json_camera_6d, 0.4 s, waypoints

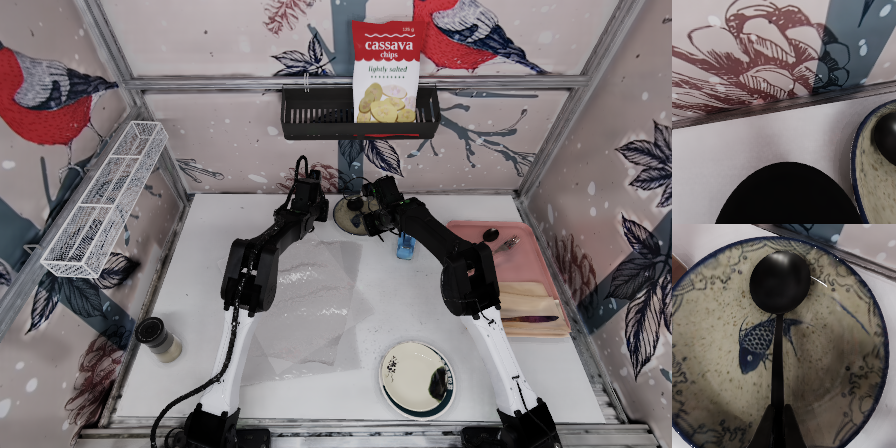R 110 2 1101, -24 14 96, 90 -33 27, 9. L -60 -63 1136, 16 -23 96, 98 15 -13, 41. Camera 887, 0 -64 -77
{"right": {"position": [0.110, 0.002, 1.101], "rotation": [-0.350, -0.936, 0.045, 0.905, -0.325, 0.274], "gripper": 0.009}, "left": {"position": [-0.060, -0.063, 1.136], "rotation": [0.114, -0.961, -0.253, 0.980, 0.150, -0.129], "gripper": 0.041}}

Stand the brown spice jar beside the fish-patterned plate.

{"right": {"position": [0.112, 0.002, 1.098], "rotation": [-0.351, -0.935, 0.049, 0.906, -0.326, 0.270], "gripper": 0.000}, "left": {"position": [-0.060, -0.063, 1.136], "rotation": [0.114, -0.961, -0.252, 0.981, 0.149, -0.124], "gripper": 0.000}}
